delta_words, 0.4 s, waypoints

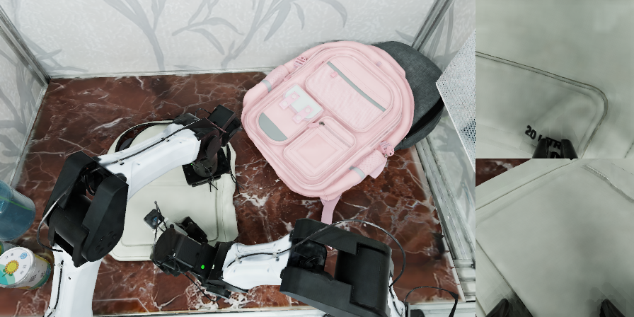R -178 759 210, -59 64 49, 64 1 77, 73. L -92 757 366, -5 99 13, 94 0 33, 9. Camera 789, -2 87 48, 100 2 0

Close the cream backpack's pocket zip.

R right 6 down 9 away 2 tipright 1 close 1 L right 2 up 4 near 7 tipnear 1 cw 1 close 5
